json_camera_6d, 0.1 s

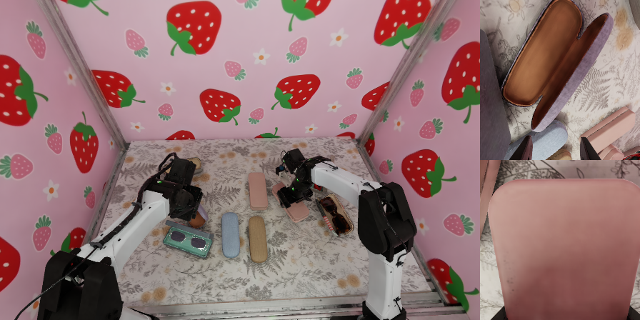R 192 158 882, -9 55 83, 89 -33 32, 69. L -152 151 764, 11 30 95, 29 -92 26, 40. Camera 805, 2 -65 -76
{"right": {"position": [0.192, 0.158, 0.882], "rotation": [-0.449, -0.764, 0.463, 0.889, -0.331, 0.316], "gripper": 0.069}, "left": {"position": [-0.152, 0.151, 0.764], "rotation": [-0.952, -0.245, 0.186, 0.288, -0.921, 0.264], "gripper": 0.040}}

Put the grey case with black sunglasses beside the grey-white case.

{"right": {"position": [0.189, 0.122, 0.900], "rotation": [-0.194, -0.837, 0.512, 0.980, -0.139, 0.144], "gripper": 0.047}, "left": {"position": [-0.152, 0.151, 0.764], "rotation": [-0.952, -0.245, 0.186, 0.288, -0.921, 0.264], "gripper": 0.040}}
